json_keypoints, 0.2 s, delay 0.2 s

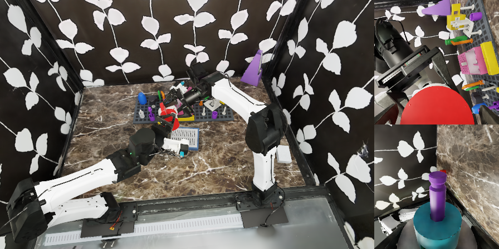R 323 43 251, -22 88 -42, -1 -44 -90, 75. L 257 37 253, 82 -52 -24, -14 23 -96, 89. Camera -160 3 880, 55 -4 -84, -9 -100 -1
{"right": {"points": [349.3, -62.1, 301.3, 323.1, 64.1, 293.4, 322.5, 22.6, 207.6]}, "left": {"points": [159.0, 100.0, 282.4, 249.5, 49.7, 200.8, 264.7, 24.8, 305.8]}}

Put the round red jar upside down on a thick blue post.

{"right": {"points": [349.7, -62.2, 301.0, 323.3, 55.0, 274.5, 323.0, 31.5, 226.0]}, "left": {"points": [159.1, 99.8, 282.8, 253.6, 42.3, 230.1, 260.4, 31.1, 277.6]}}
